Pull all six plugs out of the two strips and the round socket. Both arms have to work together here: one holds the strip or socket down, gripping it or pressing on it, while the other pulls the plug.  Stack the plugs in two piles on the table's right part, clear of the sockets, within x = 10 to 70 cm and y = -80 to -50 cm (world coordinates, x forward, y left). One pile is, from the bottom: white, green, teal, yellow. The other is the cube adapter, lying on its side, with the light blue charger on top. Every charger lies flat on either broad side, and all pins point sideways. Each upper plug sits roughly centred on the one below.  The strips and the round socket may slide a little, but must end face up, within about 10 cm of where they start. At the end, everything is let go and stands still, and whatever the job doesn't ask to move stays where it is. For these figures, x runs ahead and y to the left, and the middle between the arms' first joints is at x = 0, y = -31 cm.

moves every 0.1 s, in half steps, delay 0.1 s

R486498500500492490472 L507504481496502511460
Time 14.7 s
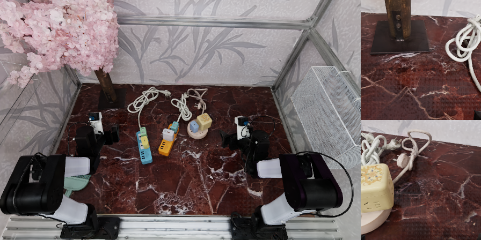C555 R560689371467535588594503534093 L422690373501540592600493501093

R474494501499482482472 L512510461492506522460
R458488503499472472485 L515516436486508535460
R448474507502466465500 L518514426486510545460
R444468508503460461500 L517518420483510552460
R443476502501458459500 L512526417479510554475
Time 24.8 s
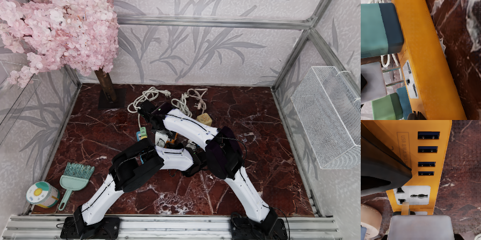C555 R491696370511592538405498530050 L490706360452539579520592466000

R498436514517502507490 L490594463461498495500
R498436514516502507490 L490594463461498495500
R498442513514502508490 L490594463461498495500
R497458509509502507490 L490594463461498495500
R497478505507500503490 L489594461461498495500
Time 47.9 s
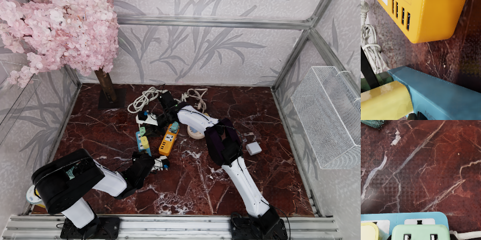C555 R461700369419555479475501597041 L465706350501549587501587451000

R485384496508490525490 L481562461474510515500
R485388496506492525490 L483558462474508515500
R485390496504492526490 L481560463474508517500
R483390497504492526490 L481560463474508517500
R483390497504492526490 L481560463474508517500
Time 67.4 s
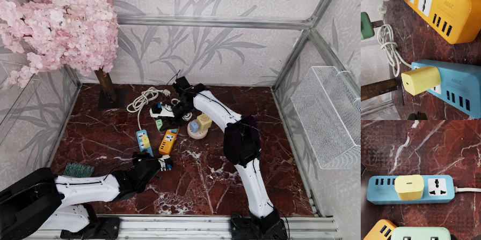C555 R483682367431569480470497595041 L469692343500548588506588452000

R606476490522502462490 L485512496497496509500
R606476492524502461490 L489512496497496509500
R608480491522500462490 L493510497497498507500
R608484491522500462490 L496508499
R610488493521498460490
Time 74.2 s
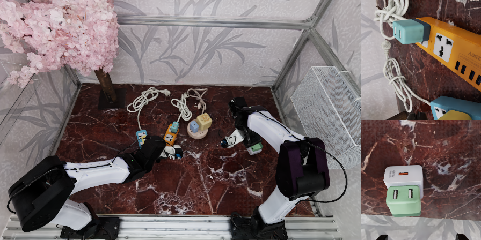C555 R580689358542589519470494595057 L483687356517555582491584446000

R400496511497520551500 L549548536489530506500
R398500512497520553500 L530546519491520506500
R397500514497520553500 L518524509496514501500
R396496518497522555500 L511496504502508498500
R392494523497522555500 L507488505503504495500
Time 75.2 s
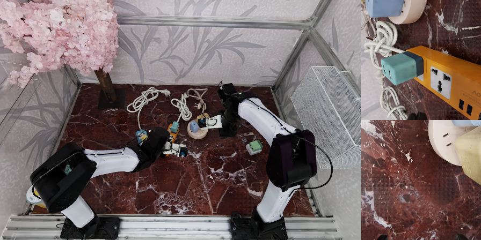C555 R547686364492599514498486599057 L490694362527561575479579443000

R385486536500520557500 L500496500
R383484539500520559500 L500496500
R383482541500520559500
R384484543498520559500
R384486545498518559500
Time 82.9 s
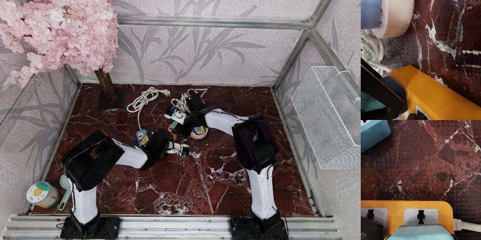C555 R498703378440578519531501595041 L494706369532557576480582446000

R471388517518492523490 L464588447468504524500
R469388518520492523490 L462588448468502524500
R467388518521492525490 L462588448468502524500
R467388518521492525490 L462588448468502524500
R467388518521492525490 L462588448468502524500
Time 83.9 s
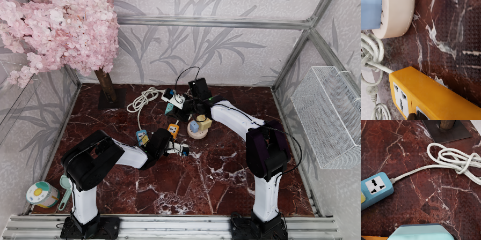C555 R491673382425560528527488596041 L494706369532557576480582446000

R524618486476506478490 L464588447468502524500
R523596490480506481490 L464586447468502524500
R516554499490506488490 L464586447468502524500
R509514505499504494490 L464586447468502524500
R503492508 L470566456473502521500
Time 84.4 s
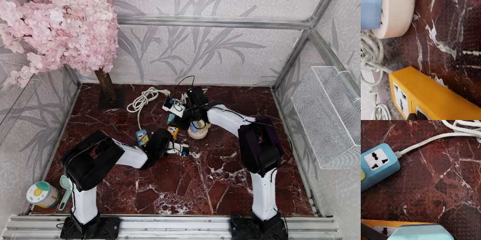C555 R494689379431569521527498596041 L494706369532557576480582446000

R501490506 L476548466479502518500
R501488504 L479534471482500515500
R501488504 L479534471482500515500
R499488504 L482522477484500513500
R498488502 L484514480486500511500
R498488502 L487508482488500510500
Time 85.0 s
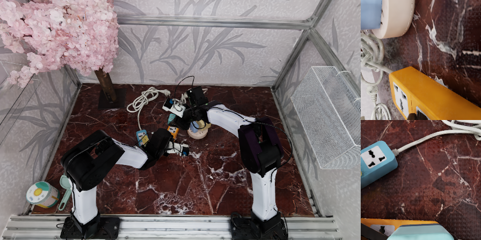C555 R494689379432570522528497596041 L494706369532557575480582446000

R498490502 L487502486491500508500
R498490502 L490498488493498507500
R498490502 L490492490493498505500
R496490503 L493486493495498505500
R498490502 L493482495497498505500
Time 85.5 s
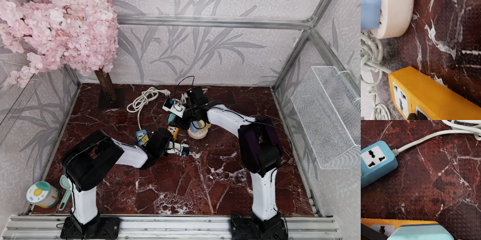C555 R494689379432570522528497596041 L494706369531558575479581446000

R496490501 L495480497
R498490502 L495482495
R498490502 L493484495
R498490502 L493484495
R498492500 L493484495
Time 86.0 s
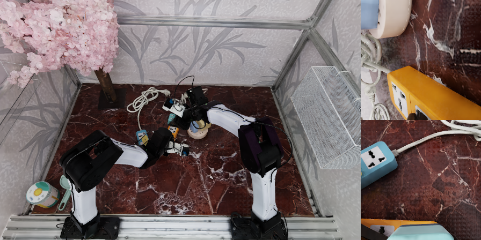C555 R494689380432570522528497596041 L494706369531559574478580445000

R498494498 L495484495
R500496500 L495484497
R500496500 L498484500
L501484506
L503484508506498497500
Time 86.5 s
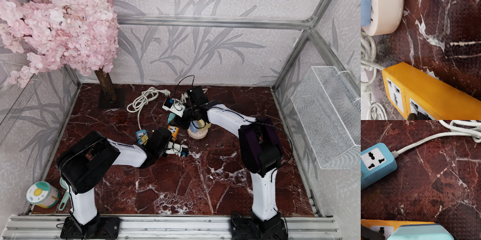C555 R494689380432570522528497596041 L493706367529563572476578442000

L506484509505498495500
L506486509505498495500
L506486509505498495500
L506486509505500495500
L506486509505500495500
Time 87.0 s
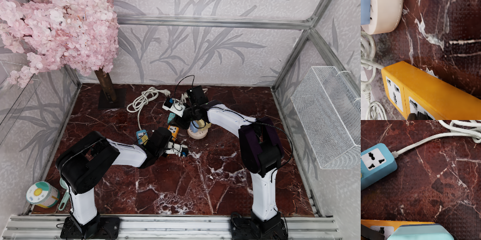C555 R494688380432569522528497596041 L492706367529563572476578442000

L507486507505500495500
R519494491502498489490 L508472499505502495500
R540488483502498479490 L507460493505502495500
R562484473502496467490 L499444482505502495500
R578484468503496459490 L493442471
R591492464502496451490 L485454458
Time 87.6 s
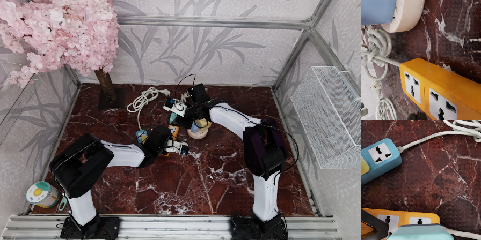C555 R496685377434572522525494597041 L493701368530560574478580444000

R597502461499494447490 L477472449495500505500
R602512458496494444490 L478498457491500508500
R607516459496494442490 L483516471492500510500
R611520460496494440490 L487528482491500508500
R613520462496494440490 L487530486491500508500
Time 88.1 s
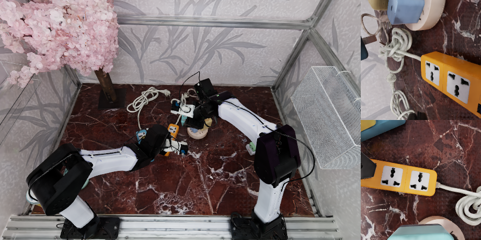C555 R510679372452585523517484597041 L492689363532557576480582447000

R614520466496494442490 L490526488493500505500
R616522468496494442490 L492524487493500505500
R617524470496492442490 L492520489495500505500
R618528469494492440490 L497514492
R620532467491492439490 L499508496
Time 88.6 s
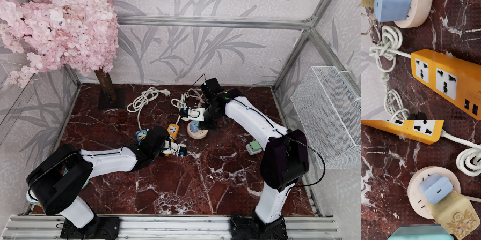C555 R528678368478595524505477597041 L490692361530560574478580444000

R624536464491492437490
R625536462489492437490
R625534462489492437490
R624530466489492437490
R622528467491492437490
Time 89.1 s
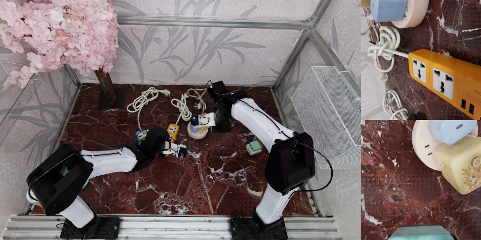C555 R543680366501597525494476597041 L490692361530560574478580444000

R622526467489492437490
R622522467489492437490
R623518471491492437490
R621518473491490437490
R621516473491490435490
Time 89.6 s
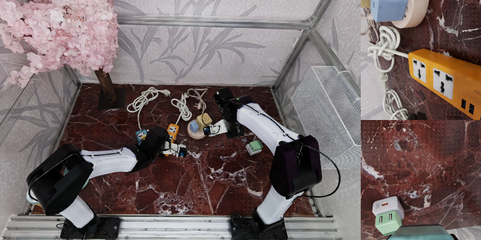C555 R563683362530592525482480596041 L490692361530560574478580444000

R620514475491490435490
R618514477491492435490
R616512478491492435490
R608516479489494437490
R598520481490494441490
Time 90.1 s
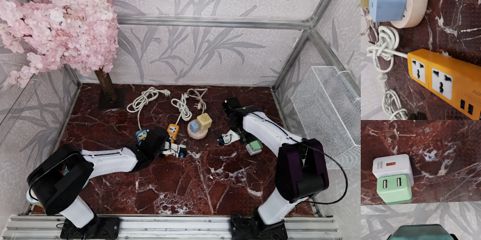C555 R581686360554580526472488595041 L490693361530561574478579444000

R580518484489496449490
R560522485491496461490
R542524487493498469490
R532530484492500475490
R529530483490502477490
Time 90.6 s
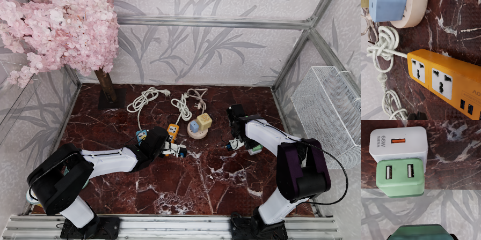C555 R589689359565570529467492594041 L490693361530561574478579444000

R527530481488502478490
R528534477486502478490
R528538475482504479490
R528540473482504479490
R528540473482504479490
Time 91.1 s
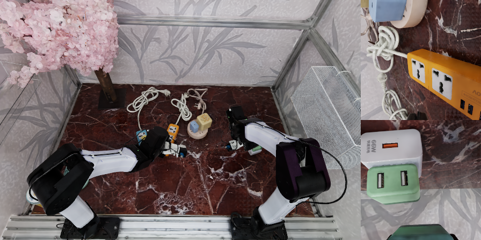C555 R590692361566568532466490593041 L490693361530561574478579444000

R527534471482504481490
R527528471482504481490
R525526471482504481490
R525526469480504481490
R527526469480504481490
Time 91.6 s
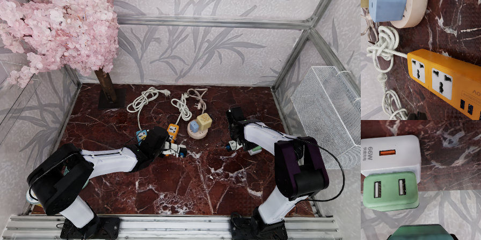C555 R590693361566568532466489593041 L490693361530561574478579444000

R527526469480504481490
R523522470483504483490
R517510479489502486490
R510498490494500491490
R506496497
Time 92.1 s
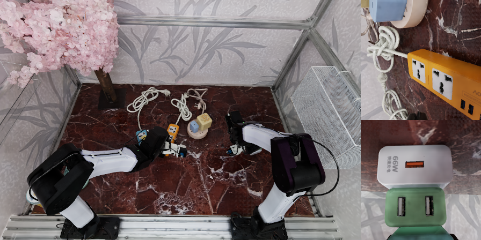C555 R593696358572565526467498594041 L490693361530561574478580444000

hold
hold
hold
hold
R498500500500500502517
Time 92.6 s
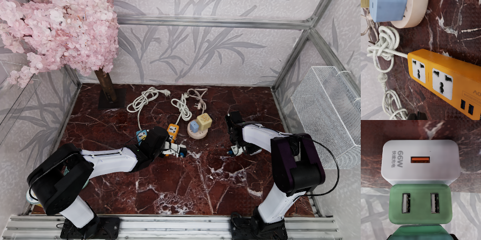C555 R593696357573564526467500594041 L490693361530561574478580444000

R498500500500500502517
R498500500500500502513
hold
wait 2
R485482496 L480496489500506500500
R475464494 L462490478500510500500
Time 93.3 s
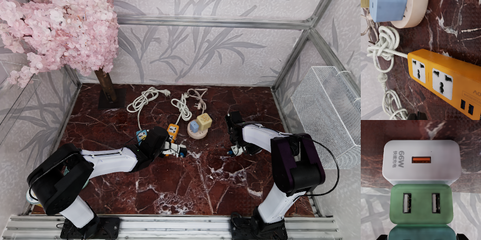C555 R594696357573564525467501594057 L490693361530561574478580444000

R458444491501500504500 L443484463500518500500
R444428493503500508500 L436462460502522498500
R430436494501500518500 L438456456504526497500
R423452491497500527500 L438466450502530500500
R415474488490500536500 L437482444498532502500
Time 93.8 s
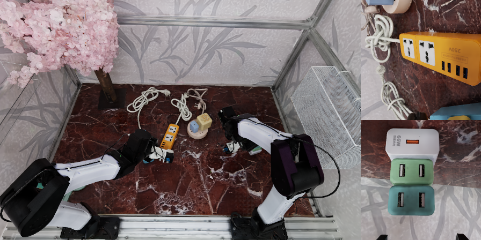C555 R585687358571566526465501594057 L478690354535560572474580446000

R409488487485500541500 L437492440497534505500
R405498490481500544500 L438498438497534505500
R401508491480500546500 L440502435497536505500
R399518489478500547500 L459526450496534503500
R397518490476500547500 L479546463496532503500
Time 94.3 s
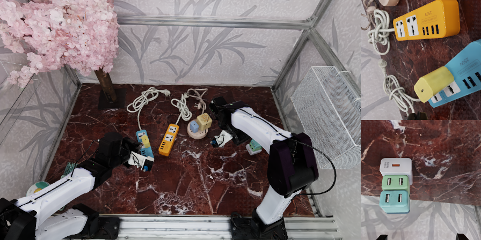C555 R571683359556580524464498593057 L464687347543559569469581450000

R395514492476500547500 L501544473494526501500
R393512492478500547500 L511520484500520500500
R391512491478500548500 L513490496506514497500
R390512489476500549500 L510484498508510497500
R389510491476500549500 L508490497504508497500
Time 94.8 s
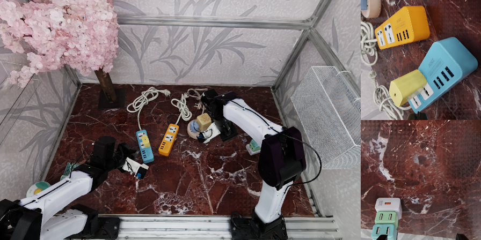C555 R552684360531594514463498593057 L461694343549562562462578451000

R389510493476500549500 L506490497504506497500
R387508491476500549500 L504492497
R385506490476500549500 L500492498
R385506490476500549500 L500494500
R383504490476498549500
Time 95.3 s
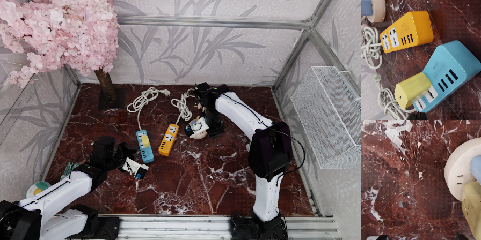C555 R535685362507600504463498593057 L462692343551560561461580454000

R383502490476498549500
R383500492476498549500
R383498490474500551500
R383498490474500551500
R382498488474500551500
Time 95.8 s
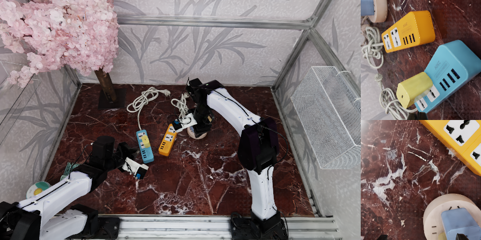C555 R518686364482598494462498592057 L462692343552560561461580454000

R381496490474498551500
R377494491474498551500
R377492493475498553500
R379492491475498553500
R379490493477498553500
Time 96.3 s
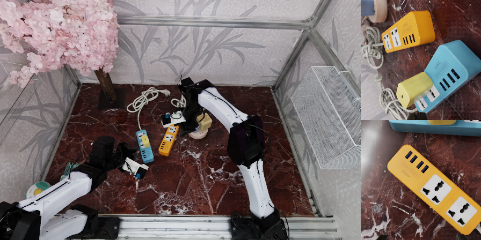C555 R500688365459590483461500592057 L462692343552560561461580454000

R405488492481498542500
R411488491482498538500
R419488490484498535500
R419490492486498535500
R433492489487498529500
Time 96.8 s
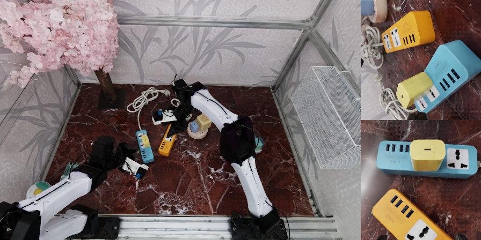C555 R487689365444580476461500592057 L462692343552560561461580454000

R441496488488498524500
R445498489491498520500
R449498489491498518500
R451502488491498518500
R453502488493498517500
